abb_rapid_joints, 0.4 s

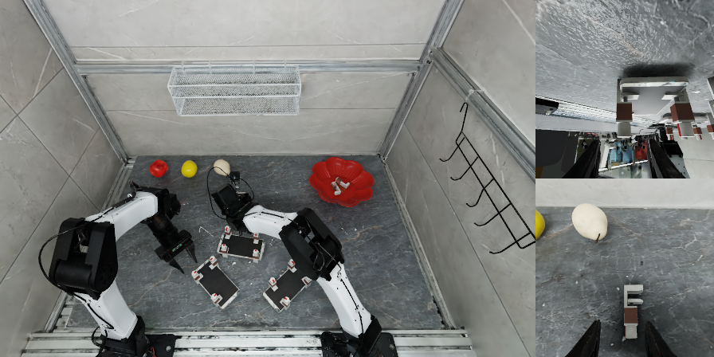R joints 47 130 92 -5 33 29, 468 55 73, 82 8 -57, 7 -100 -4, 39. L joints -10 103 68 -81 29 -46, 209 186 86, -44 -42 -79, 69 -72 0, 40. Camera -122 -57 879, 65 0 -76, -1 -100 0
T_ROB_R: MoveAbsJ [46.9,129.9,92.3,-4.7,32.6,28.7], vmax, fine, tool0;
T_ROB_R: g_MoveTo 39.4;
T_ROB_L: MoveAbsJ [-9.7,102.5,68.4,-81.2,29.4,-46.4], vmax, fine, tool0;
T_ROB_L: g_MoveTo 39.7;

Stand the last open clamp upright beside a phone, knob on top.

T_ROB_R: MoveAbsJ [46.8,130.7,91.7,-7.4,32.2,28.9], vmax, fine, tool0;
T_ROB_R: g_MoveTo 39.6;
T_ROB_L: MoveAbsJ [-9.6,102.5,68.4,-81.5,29.4,-46.4], vmax, fine, tool0;
T_ROB_L: g_MoveTo 40.2;
